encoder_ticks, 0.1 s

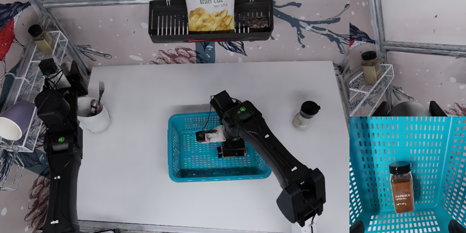R joints 34 119 114 -78 2 -63, 358 -78 142, 10 4 -99, 99 10 11, 86. L joints 13 82 81 2 -1 -1, 462 407 434, 97 24 0, 24 -97 0, 42. Camera -1 -2 1057, 44 12 -89, 6 -99 -10
2434,3403,3345,1164,2076,1326,86,2196,2981,2968,2070,2034,2041,42

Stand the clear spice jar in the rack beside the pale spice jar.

2454,3487,3424,1069,2141,1304,86,2209,2995,3058,1959,1981,2019,0
